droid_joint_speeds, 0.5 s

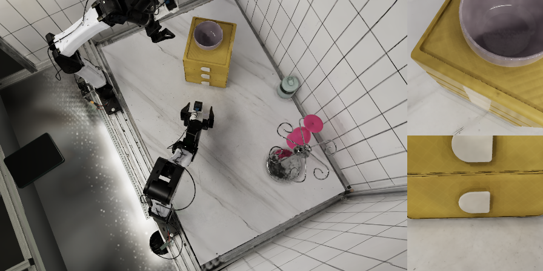R joints 39 106 42 42 -11 -4, 342 25 98, 57 73 -36, 79 -62 -1, 92. L joints -2 81 103 -71 4 7, 345 282 358, 67 -10 -74, -17 -99 -2, 91. Camera 163 -364 1391, 10 20 -97, 89 -45 0

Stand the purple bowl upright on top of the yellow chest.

[0.00, 0.00, 0.00, 0.00, 0.00, 0.00, 0.00, 0.00, 0.02, 0.01, -0.01, 0.00, 0.00, 0.00]
